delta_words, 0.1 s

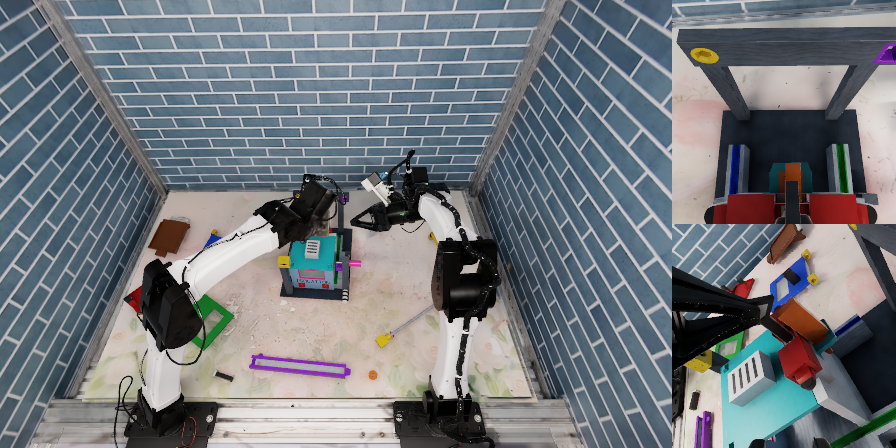R 45 672 551, -93 36 7, 29 61 74, 24. L -72 667 553, 6 71 70, 100 -1 -7, 5. Camera 875, -1 78 63, 100 2 0

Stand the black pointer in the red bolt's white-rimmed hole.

R right 0 open 1 L right 1 down 2 tipnear 1 cw 1 open 15
